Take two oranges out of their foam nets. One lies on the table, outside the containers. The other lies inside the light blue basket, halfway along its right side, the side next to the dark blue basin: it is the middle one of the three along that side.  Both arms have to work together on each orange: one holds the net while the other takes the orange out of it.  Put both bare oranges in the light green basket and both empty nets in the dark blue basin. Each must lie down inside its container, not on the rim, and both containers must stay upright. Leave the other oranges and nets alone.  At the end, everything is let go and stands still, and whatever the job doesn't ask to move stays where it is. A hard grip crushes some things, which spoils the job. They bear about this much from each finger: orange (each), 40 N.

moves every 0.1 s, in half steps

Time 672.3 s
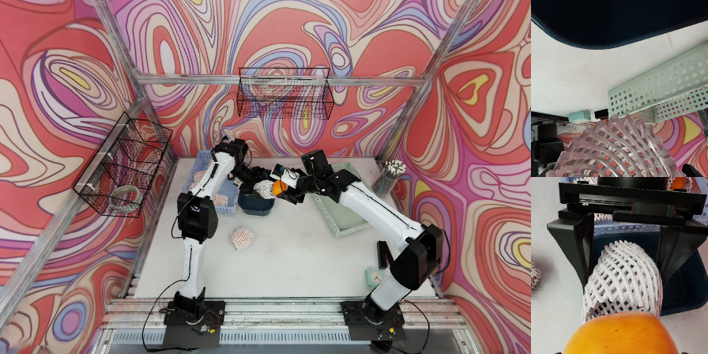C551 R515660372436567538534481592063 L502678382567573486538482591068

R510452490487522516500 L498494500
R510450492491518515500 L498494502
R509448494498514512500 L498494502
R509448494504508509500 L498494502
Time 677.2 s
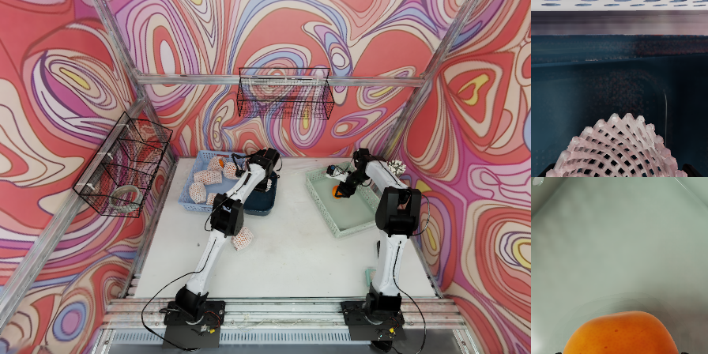C551 R587708404471594518551499586063 L491711418481590538517465592068

R508506489492498501500 L499506506505496505500
R504500491494498501500 L499506504505496505500
R502498488492498501519 L497506504503496505514
R501498486492498501519 L497506504503496505511
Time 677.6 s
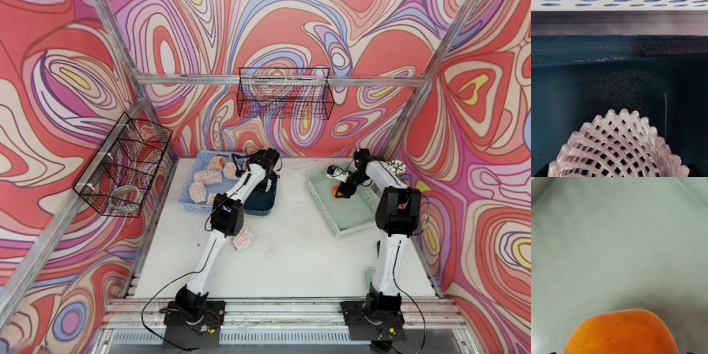C551 R588708404471594519551499586075 L491711418481590538517465592076

R501498484491498503512 L497506504503496507507
R502504480489498502500 L500504502503498505500
R502504480489498502500 L498502502503498505500
R501504482489498502500
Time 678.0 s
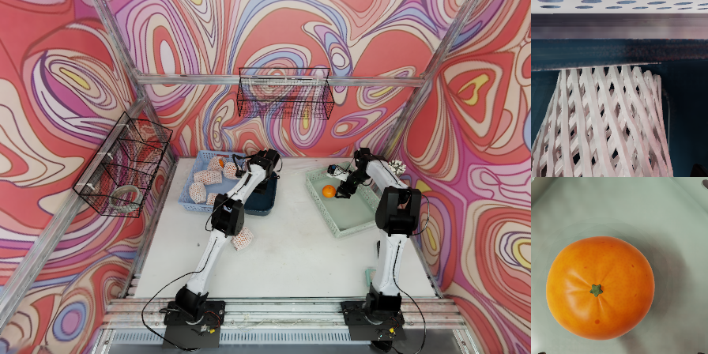C551 R588708404471594518551499586081 L491712418479590538517465592080

R499506486492500501500
R498504489 L502494502
R497502493 L500494502
R498500498 L500494502
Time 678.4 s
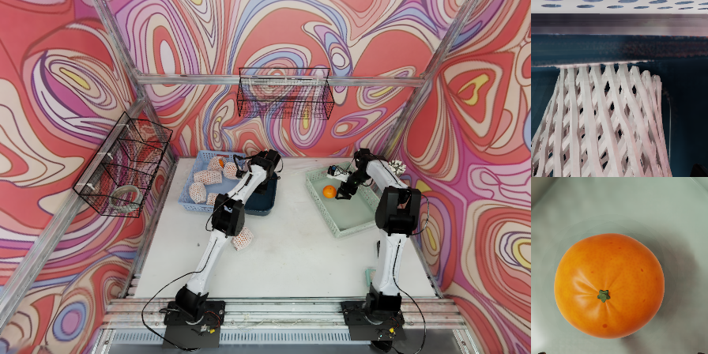C551 R588708403471594515551502586081 L491713418478590539517464592080

L500494500
L500492502
L500492502
L500490502
L500490502
L502492502
L502492500
L502492500
L502492502
L502492500
L502492500
L502492500
